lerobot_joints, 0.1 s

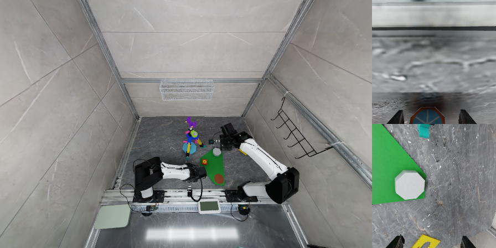R joints 23 78 68 -56 8 -68, 300 -201 191, 42 4 -91, 91 -1 42, 60. L joints -73 99 53 -40 -15 109, 123 34 22, 25 0 -97, 2 100 1, 54. Camera -122 65 910, 65 -1 -76, -1 -100 0
{"right_j1.pos": 23.4, "right_j2.pos": 78.1, "right_j3.pos": 68.2, "right_j4.pos": -56.2, "right_j5.pos": 7.7, "right_j6.pos": -68.0, "right_grip.pos": 63, "left_j1.pos": -73.3, "left_j2.pos": 99.1, "left_j3.pos": 53.1, "left_j4.pos": -39.8, "left_j5.pos": -14.8, "left_j6.pos": 109.1, "left_grip.pos": 57}

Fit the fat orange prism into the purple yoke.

{"right_j1.pos": 23.4, "right_j2.pos": 78.1, "right_j3.pos": 68.2, "right_j4.pos": -56.2, "right_j5.pos": 7.7, "right_j6.pos": -68.0, "right_grip.pos": 63, "left_j1.pos": -73.0, "left_j2.pos": 99.2, "left_j3.pos": 53.0, "left_j4.pos": -39.1, "left_j5.pos": -14.7, "left_j6.pos": 109.2, "left_grip.pos": 56}
